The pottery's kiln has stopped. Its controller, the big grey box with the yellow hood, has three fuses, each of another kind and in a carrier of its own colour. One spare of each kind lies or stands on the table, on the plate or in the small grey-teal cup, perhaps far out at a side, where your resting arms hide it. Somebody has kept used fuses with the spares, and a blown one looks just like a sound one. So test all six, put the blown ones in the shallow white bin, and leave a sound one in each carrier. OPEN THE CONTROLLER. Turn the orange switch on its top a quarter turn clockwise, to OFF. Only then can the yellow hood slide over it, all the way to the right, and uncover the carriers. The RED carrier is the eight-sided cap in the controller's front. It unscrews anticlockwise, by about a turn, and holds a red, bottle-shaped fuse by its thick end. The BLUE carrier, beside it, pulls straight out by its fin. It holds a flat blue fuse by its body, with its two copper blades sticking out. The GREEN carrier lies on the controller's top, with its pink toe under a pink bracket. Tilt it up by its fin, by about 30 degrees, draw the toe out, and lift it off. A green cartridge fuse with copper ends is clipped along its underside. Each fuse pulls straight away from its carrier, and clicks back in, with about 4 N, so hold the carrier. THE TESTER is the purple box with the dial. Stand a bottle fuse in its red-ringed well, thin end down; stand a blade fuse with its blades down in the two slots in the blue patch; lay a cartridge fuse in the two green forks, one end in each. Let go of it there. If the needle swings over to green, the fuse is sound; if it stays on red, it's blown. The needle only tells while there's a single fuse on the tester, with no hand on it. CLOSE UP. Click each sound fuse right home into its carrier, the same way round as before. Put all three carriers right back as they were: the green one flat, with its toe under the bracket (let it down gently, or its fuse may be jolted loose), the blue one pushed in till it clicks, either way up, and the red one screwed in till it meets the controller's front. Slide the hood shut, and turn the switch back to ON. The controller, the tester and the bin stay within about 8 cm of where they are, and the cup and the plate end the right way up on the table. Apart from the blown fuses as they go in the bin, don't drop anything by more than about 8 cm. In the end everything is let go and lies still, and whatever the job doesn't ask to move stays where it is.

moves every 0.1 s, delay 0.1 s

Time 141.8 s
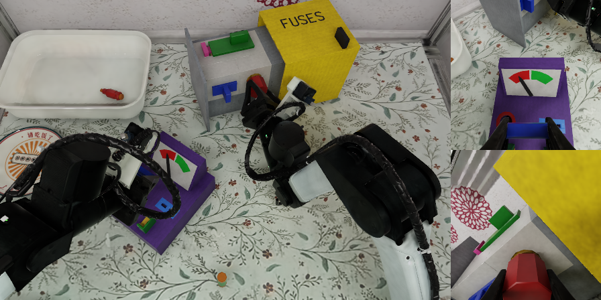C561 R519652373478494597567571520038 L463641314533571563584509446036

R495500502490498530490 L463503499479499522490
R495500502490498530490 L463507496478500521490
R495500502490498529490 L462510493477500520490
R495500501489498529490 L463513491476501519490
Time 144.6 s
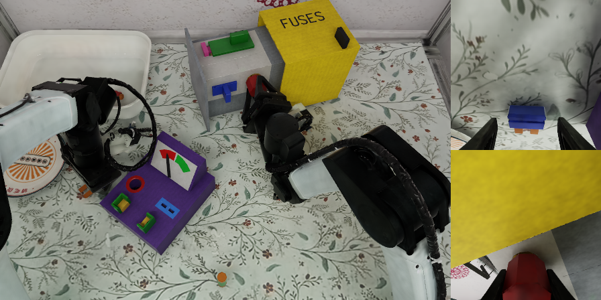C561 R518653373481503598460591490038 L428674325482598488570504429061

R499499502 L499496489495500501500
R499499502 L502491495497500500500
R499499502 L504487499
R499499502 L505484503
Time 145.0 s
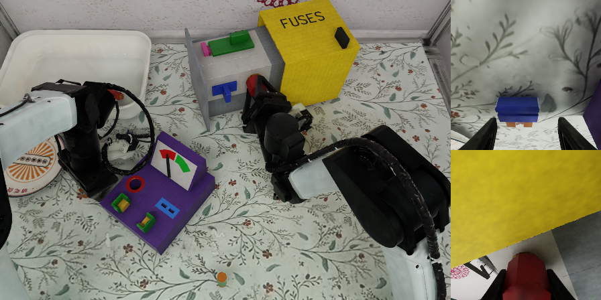C561 R518653373481503598460591490038 L426674321480596481571501429061

R498499502 L506483507
R499499502 L506484507
R499499502 L506484507
R499499502 L507484506
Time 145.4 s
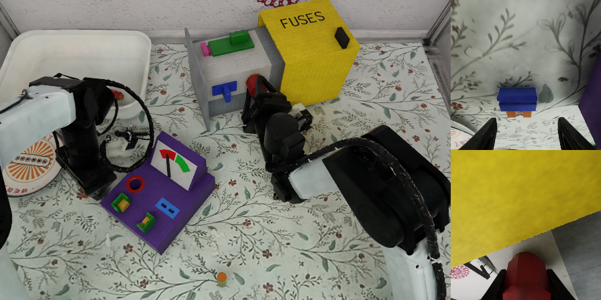C561 R518653373481503598460591490038 L426671321480596480571500429061

R499499502 L507483507503500499500
R499499502 L507484507503500499500
R499499502 L506487507503500499500
R499499502 L506489506503500499500
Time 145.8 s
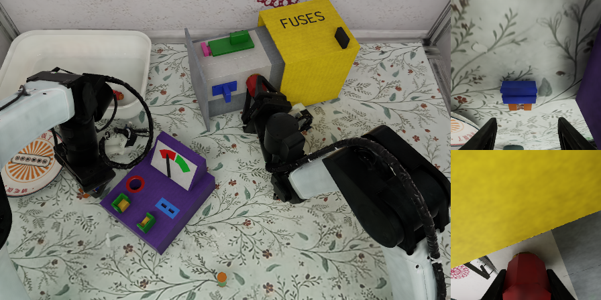C561 R518653373481503598460591490038 L426669321480596479571499429061

R499499502 L506491505503500499500
R499499502 L506492506504500499500
R499499502 L507492507504500499500
R498499502 L507492507504500499500
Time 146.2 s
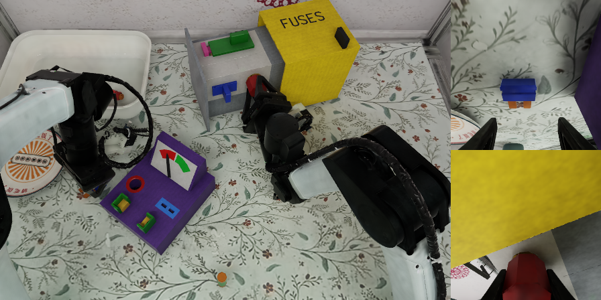C561 R518653373481503598460591490038 L426668321480596479571499429061

R499499502 L506493506504500499500
R499499502 L504494504503500499500
R499499502 L502496502
R499499502 L501496502
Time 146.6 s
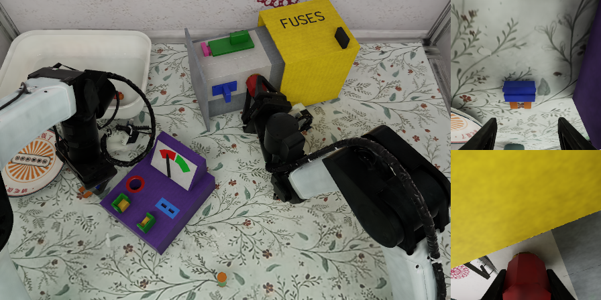C561 R518653373481503598460591490038 L428667322480596480570500429061

R498499502 L501496502
R498499502 L501498501
R499499502
R499499502
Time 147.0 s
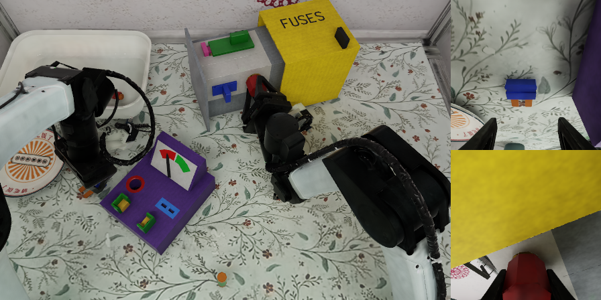C561 R518653373481503598460591490038 L428666323480596482570501429061

R499499502
R499499502
R499499502498499500527
R499499502498499500527
R500499501501494501524
R501499498504489501500
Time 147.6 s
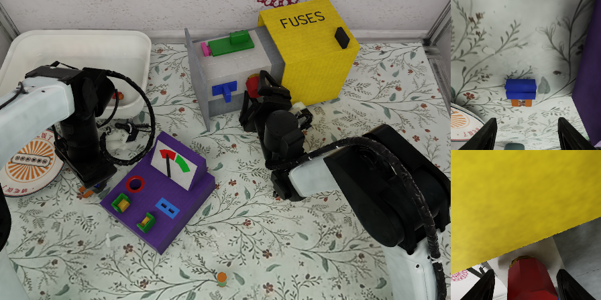C561 R518653375481504598460591489063 L428666323480596482570501429061

R499499496509490479500
R498501494515493457500
R494503492519496439500
R494504491521498429500
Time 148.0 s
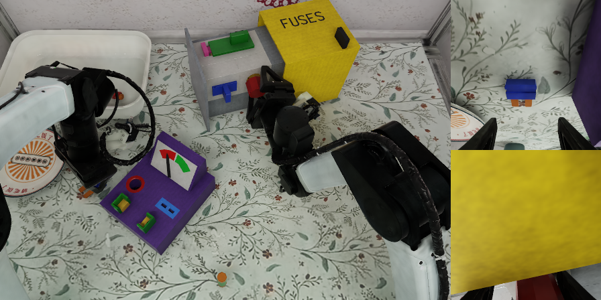C561 R519651376474502597480598493063 L428666323480596482570501429061

R496506491523500424500
R497506492523500422500
R497506492524500421500
R497506492524500420500
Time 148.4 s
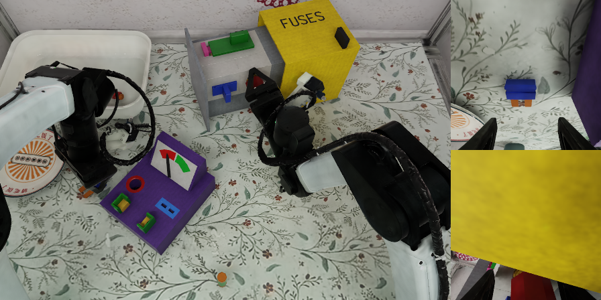C561 R519651376474501597547587512063 L428666323480596482570501429061

R497506492524501420500
R499506493524501420500
R501505494525502420500
R502505494525503420500
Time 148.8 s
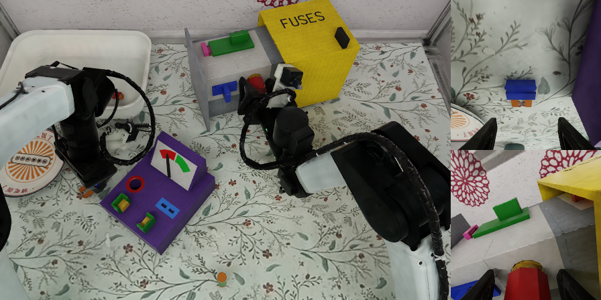C561 R518650376472501596593527526063 L428666323480596482570501429061

R502505494525503420500
R502505494525503420500
R502505494525503421500
R502505494525503421500
